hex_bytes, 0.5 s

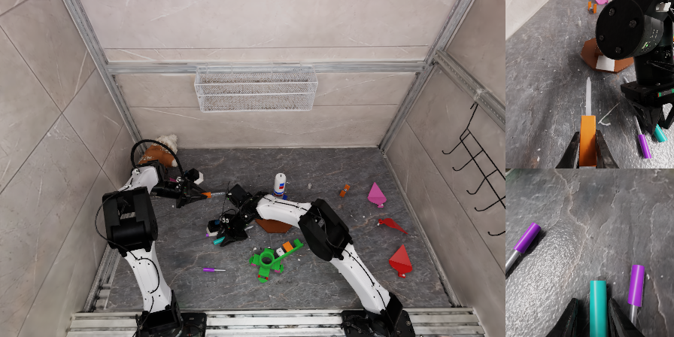R -114 883 393, -64 70 -33, -45 2 89, 30. L -183 773 518, 85 50 15, 18 0 -98, 14. Camera 897, 0 77 64, 100 0 0

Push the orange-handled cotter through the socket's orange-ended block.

92762757F6BE77F80C9A38CA89E94577E82D81FFFF
